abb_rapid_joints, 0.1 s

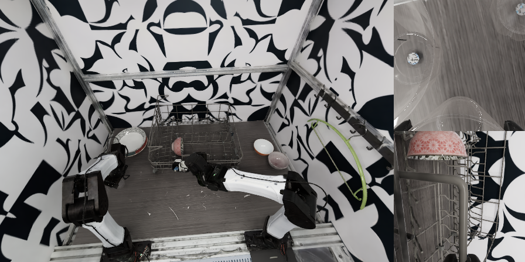R joints 57 90 63 -9 42 -60, 331 -14 208, 89 13 -44, 44 -1 90, 6. L joints 10 98 63 -44 -24 -67, 317 417 57, 8 42 -90, 98 -22 -2, 69. Camera -125 10 862, 68 -5 -73, -8 -100 -1
T_ROB_R: MoveAbsJ [56.9,89.9,63.1,-9.1,42.2,-60.4], vmax, fine, tool0;
T_ROB_R: g_MoveTo 5.7;
T_ROB_L: MoveAbsJ [9.5,98.2,62.9,-44.0,-24.2,-67.2], vmax, fine, tool0;
T_ROB_L: g_MoveTo 69.3;

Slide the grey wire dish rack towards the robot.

T_ROB_R: MoveAbsJ [56.6,90.6,64.1,-8.0,42.0,-62.1], vmax, fine, tool0;
T_ROB_R: g_MoveTo 0.0;
T_ROB_L: MoveAbsJ [9.5,98.5,62.8,-43.6,-23.8,-67.5], vmax, fine, tool0;
T_ROB_L: g_MoveTo 55.1;
